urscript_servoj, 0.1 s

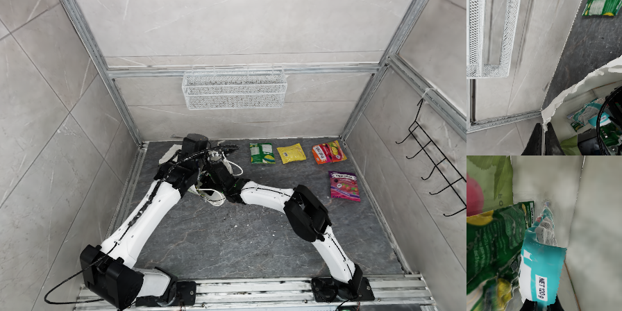R joints 52 133 101 3 4 -15, 411 203 128, 59 64 -50, 80 -54 25, 7. L joints -26 79 78 -31 -21 59, 399 180 326, 86 -2 -51, -49 -31 -82, 3. Camera -112 70 903, 64 -1 -77, -2 -100 -1
servoj([0.9068, 2.3185, 1.7542, 0.0463, 0.0665, -0.2563]) # right
rq_move(237) # right
servoj([-0.4511, 1.3771, 1.3558, -0.5445, -0.3666, 1.0237]) # left
rq_move(248) # left

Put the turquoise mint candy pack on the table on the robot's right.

servoj([0.9051, 2.3182, 1.7603, 0.0290, 0.0447, -0.2544]) # right
rq_move(253) # right
servoj([-0.4512, 1.3724, 1.3506, -0.5199, -0.3474, 1.0259]) # left
rq_move(255) # left
